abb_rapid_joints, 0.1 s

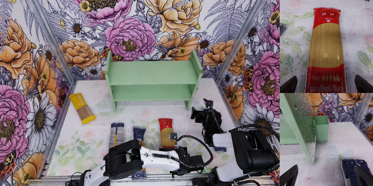R joints 0 88 20 50 5 3, 387 -320 110, 95 -8 -31, -9 -100 -1, 94. L joints -83 126 91 -48 -45 -81, 171 -111 56, 71 0 -70, 2 -100 1, 94. Camera -138 57 894, 64 -1 -77, -2 -100 0
T_ROB_R: MoveAbsJ [0.0,87.8,19.9,49.5,4.7,2.5], vmax, fine, tool0;
T_ROB_R: g_MoveTo 94.2;
T_ROB_L: MoveAbsJ [-82.6,126.0,91.2,-48.1,-44.9,-81.2], vmax, fine, tool0;
T_ROB_L: g_MoveTo 94.2;

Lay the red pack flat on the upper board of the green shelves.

T_ROB_L: MoveAbsJ [-81.3,127.1,88.3,-42.9,-44.6,-78.9], vmax, fine, tool0;
